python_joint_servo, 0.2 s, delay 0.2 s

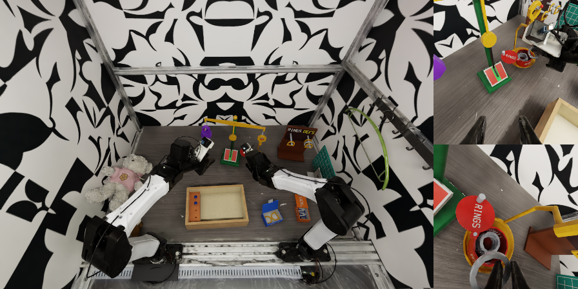R joints 36 94 54 -2 38 -17, 402 -148 141, 83 -17 -53, 24 -76 61, 8. L joints -24 73 56 -14 20 13, 330 88 240, 57 -65 -51, -75 -66 1, 32. Camera -123 63 903, 62 -1 -78, -1 -100 0
right.servo_j([0.627, 1.647, 0.947, -0.034, 0.665, -0.295])
right.gripper.move(0.008)
left.servo_j([-0.419, 1.276, 0.979, -0.246, 0.344, 0.220])
left.gripper.move(0.032)

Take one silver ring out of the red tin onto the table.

right.servo_j([0.649, 1.473, 0.780, -0.102, 0.659, -0.204])
right.gripper.move(0.000)
left.gripper.move(0.031)
